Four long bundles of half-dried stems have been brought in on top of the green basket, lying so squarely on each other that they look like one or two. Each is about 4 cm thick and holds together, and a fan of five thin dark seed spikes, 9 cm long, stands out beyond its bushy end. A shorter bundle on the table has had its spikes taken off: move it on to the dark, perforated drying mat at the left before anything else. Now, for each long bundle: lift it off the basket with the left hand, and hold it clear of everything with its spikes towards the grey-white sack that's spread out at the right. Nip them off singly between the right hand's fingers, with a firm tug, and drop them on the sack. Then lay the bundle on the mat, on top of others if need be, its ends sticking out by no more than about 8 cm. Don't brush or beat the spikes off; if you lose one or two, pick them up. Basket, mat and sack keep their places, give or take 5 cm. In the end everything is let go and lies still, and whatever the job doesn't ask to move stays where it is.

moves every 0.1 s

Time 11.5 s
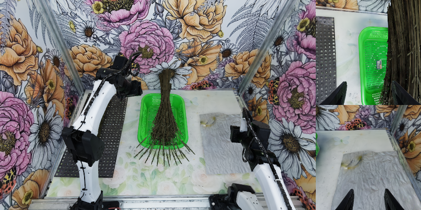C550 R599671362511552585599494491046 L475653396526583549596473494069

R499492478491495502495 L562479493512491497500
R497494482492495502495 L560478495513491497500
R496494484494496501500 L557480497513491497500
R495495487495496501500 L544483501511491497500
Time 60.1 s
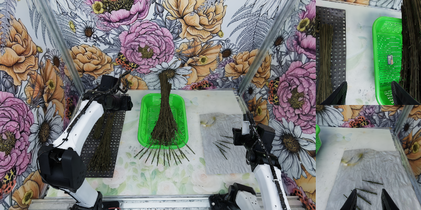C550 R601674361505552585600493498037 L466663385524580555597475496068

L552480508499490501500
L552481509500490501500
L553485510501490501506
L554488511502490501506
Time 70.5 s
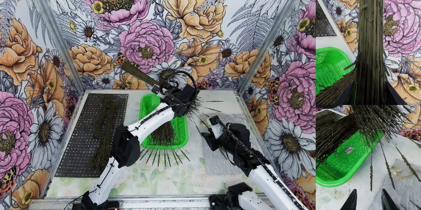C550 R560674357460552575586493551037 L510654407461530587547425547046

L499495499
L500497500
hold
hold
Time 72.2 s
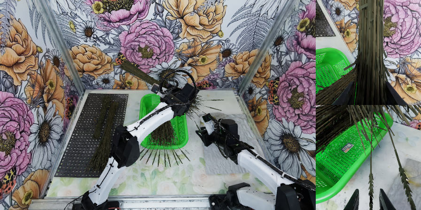C550 R556688367454556569583500555030 L510652407461530587546424546046

R496504507 L500503500
R499502504 L500503500
L500502500
L500502500
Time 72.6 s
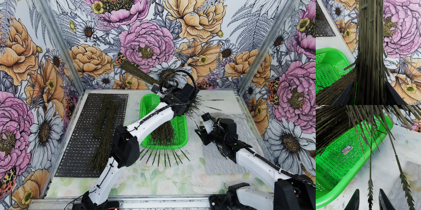C550 R555688369454554570583500556030 L510652407461530587546424546046

R500503499 L500502500
R500503499 L500502500
R500504499 L500502500
R501504499 L500502500
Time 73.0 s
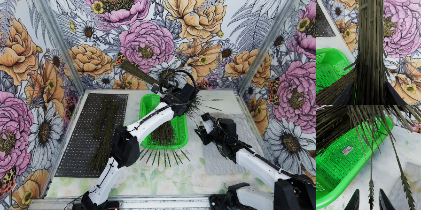C550 R555687369453554570583499556030 L510652407461530587546424546046

R501504499 L500502500
R501503499 L501502500
L501502500
L500502500
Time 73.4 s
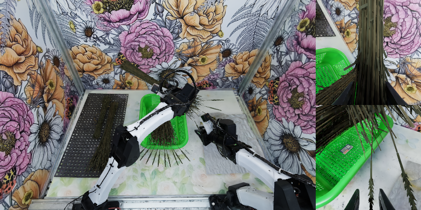C550 R555688369454555570583499555030 L510652407461530587546424546046

L500502500
L500502500
L500502500
L500502500
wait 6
R500500500500500501470
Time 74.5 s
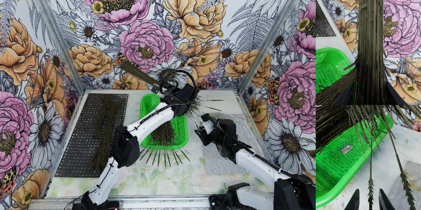C550 R555688369454555570583499555020 L510652407461530587546425547046

R500500500500500501470
R500500500500500500490
R499499500500500501494
R500499500500500500494
R499499500500500500494
R509508490
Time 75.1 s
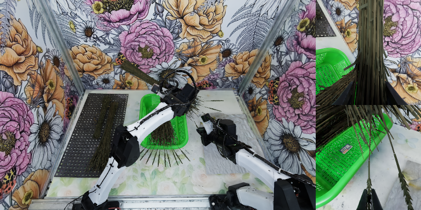C550 R556689369455554570584499555006 L510653406461530587547425547046

R519518480
R529528467
R536537461 L497497502
R544543460495500498494 L488495506502496500490
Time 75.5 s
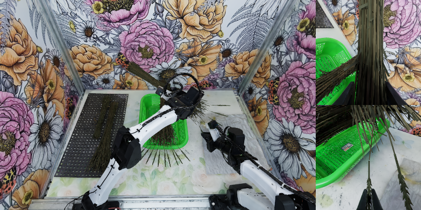C550 R562690362451545574582496557006 L518655403469533589548425545046

R550550460491501497494 L478493511503493502490
R558548467487502497494 L468490515503490504490
R550526476491496499494 L476492510502493504490
R534506486497491501494 L499494498
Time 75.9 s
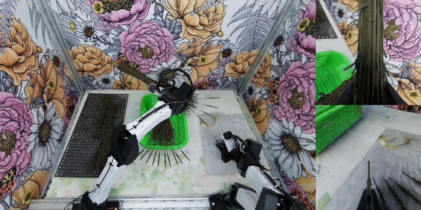C550 R585704354462555574589499546006 L506653409458530586545425548046

R524495491501489502494 L514497491500503501490
R507493492502488502532 L516498492500504500490
R498493493502490502532 L508499496
R488490498501490501523
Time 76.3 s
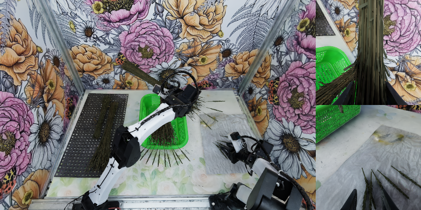C550 R592703354459555572586497551037 L512652405462529588547425546046

R482485503500490500500 L496502503
R474473513500488496500 L496502503
R468464519500486492500 L496502503
R468464523499488491500 L498502502
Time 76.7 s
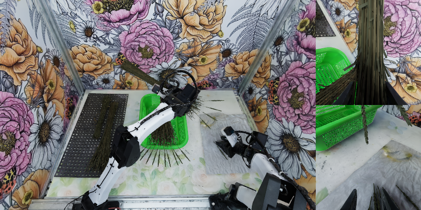C550 R582694359450555567574487566037 L510652406461529587547425547046

R472469523496492491500
R475482521494498494500 L502502500
R477489521492502497500 L502502500
R481494520492504499495 L502502500
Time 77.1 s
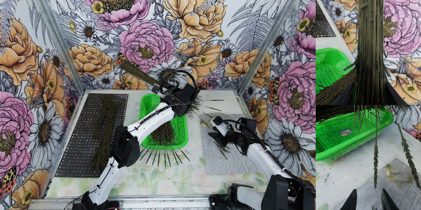C550 R571687366448559562567483573037 L510652406460529587547425547046

R485492523495505500495 L502502500
R489490522498506500495 L502501500
R490489521499505500500
R493489517500505500500
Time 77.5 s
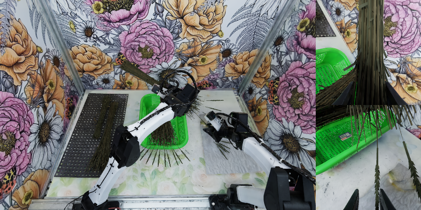C550 R565687372449561560567485572031 L510652406461530587547425547046

R495488516500504500500
R499490511500504500500
R501492508500503500500
R502493506
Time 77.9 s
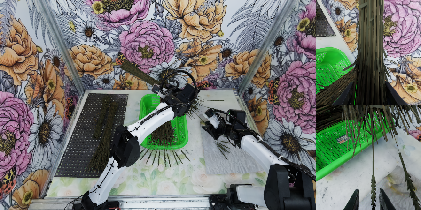C550 R564686374450561561569485571031 L510653406461530587547425547046

R502494505
R502493505
R501493505
R501494503
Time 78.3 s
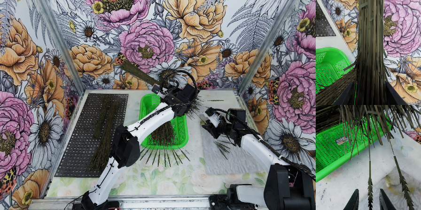C550 R564684375450560562569484570031 L510653406461530587547425547046

R501498501
R500501499
R500502498
R500502498
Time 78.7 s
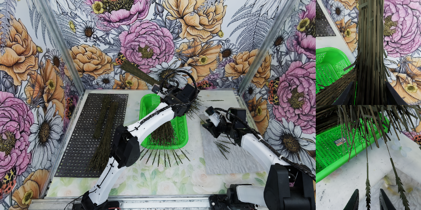C550 R565683375451560563570484570031 L510653406461530587547425547046

R500502498
R500501499
hold
hold
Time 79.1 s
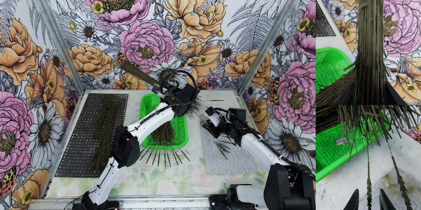C550 R565684375451561562570485570031 L510653406461530587547425547046

hold
hold
R500500500500500500468
R500500500500500500468
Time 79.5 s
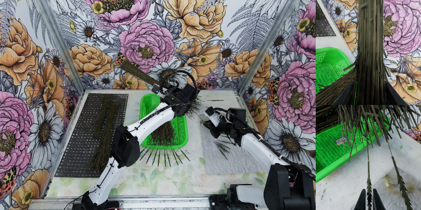C550 R565684375451561562570485570009 L511653406461530587547425547046

R500500500500500500488
R500500500500500500494
R500500500500500500494
R500500500500500500494
R511507490
R521514479
R532523467
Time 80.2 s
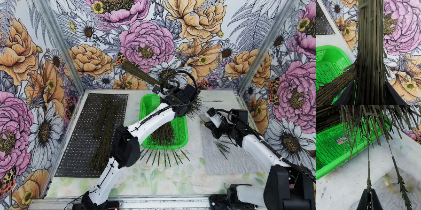C550 R567684373449559563569485571006 L513653405464531588547425546046

R540531458 L496499501
R546536458497501498494 L487497505501496501490
R550540458494502497494 L476495509501493503490
R548539464491503497494 L464491513502490505490
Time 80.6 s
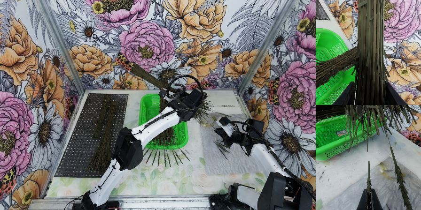C550 R582688365451556567571481568006 L520655403471533590546423544046

R542536470490504497494 L457489515502488507490
R513520479495495500532 L474491506501493505490
R500509486498493502532 L496493495500499503490
R494496497500491501523 L509494491
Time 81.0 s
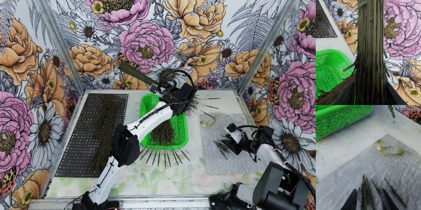C550 R591695360454563563571483568037 L509654408459530586546425548046

R492488506501491499500 L508494493
R490477519502487495500 L503494497
R487471527501483492500 L498494500
R484473530500483491500 L497494501
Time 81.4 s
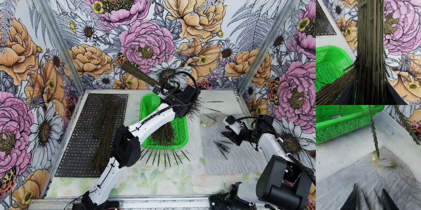C550 R589685369451563560560475576037 L511654406461531587548426547046

R482479527498485491500 L497494501
R475491517496491494500 L497495501
R471498513495495496500 L498497501
R472502509495499499495 L499500502
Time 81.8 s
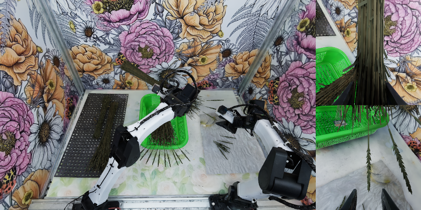C550 R579679378448566554548470583037 L511652406461530587547425547046

R476502511495501500495 L500503502
R482501512497503500495 L501503501
R484499513498503500500 L502503501
R488499511499503500500 L502503501
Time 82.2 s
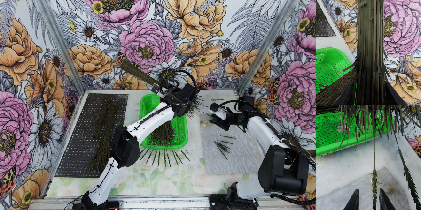C550 R572679381448568551547473584031 L510652406461530587547425547046

R492498510500503500500 L502503501
R497500506500503500500 L502503501
R499500504 L502503501
R501500503 L501503500
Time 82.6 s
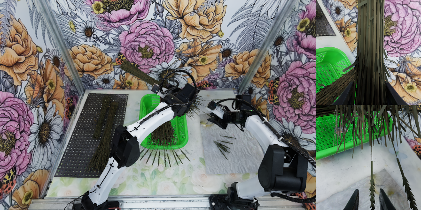C550 R571679382449568552549473583031 L511652406462530587547425547046

R500500502 L501502500
R500500502 L501502500
R500500502 L501502500
L501502500
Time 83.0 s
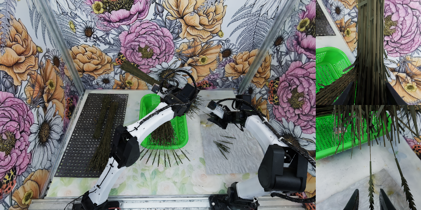C550 R571679382449568553549473583031 L511652406462530587547425547046

L501502500
L501502500
L501502500
L501502500
L501502500
L501502500
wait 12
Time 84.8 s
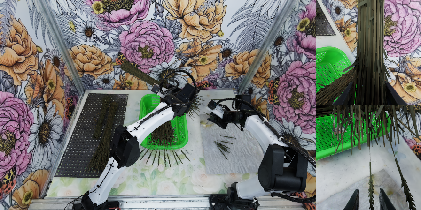C550 R571679383449568553549473582031 L511652406462530587546425547046

R500501500500500500468
R500501500500500500468
R500501499500500500488
R499501499500500501494
